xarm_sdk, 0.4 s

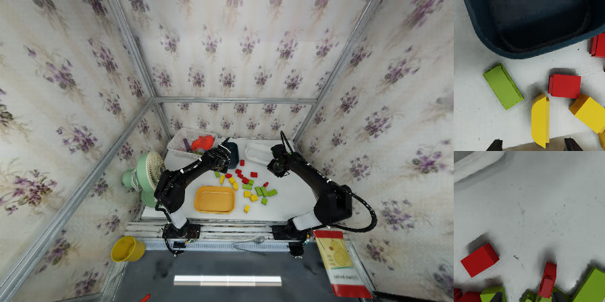R 316 -238 137, 33 -4 -94, -63 -75 -19, 30. L 335 94 135, 39 -9 -92, -27 -96 -2, 40. Camera -148 66 854, 66 -1 -75, 1 -100 2
right.set_servo_cartesian([316.4, -237.5, 136.9, -168.7, -15.5, -43.1])
right.set_gripper_position(286)
left.set_servo_cartesian([334.5, 93.5, 134.9, -178.8, -23.6, -16.2])
left.set_gripper_position(378)

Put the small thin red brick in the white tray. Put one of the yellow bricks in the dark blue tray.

right.set_servo_cartesian([287.9, -231.4, 141.4, -176.4, -9.3, -52.3])
right.set_gripper_position(284)
left.set_servo_cartesian([318.4, 80.4, 130.4, -180.0, -15.8, -16.9])
left.set_gripper_position(364)
